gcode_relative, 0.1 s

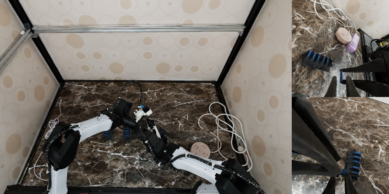R 279 -120 116, 74 6 -67, 20 -97 14, 16. L 304 -99 136, -20 -88 -44, -82 -10 57, 15. Camera -100 -74 929, 62 -1 -79, -2 -100 -1

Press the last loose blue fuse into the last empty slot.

T1 G91 G1 X-0.1 Y-1.1 Z-0.8 A-0.2 B0.1 C0.0 S9.2
T2 G91 G1 X-0.7 Y-2.0 Z-1.5 A0.0 B0.0 C0.0 S16.1
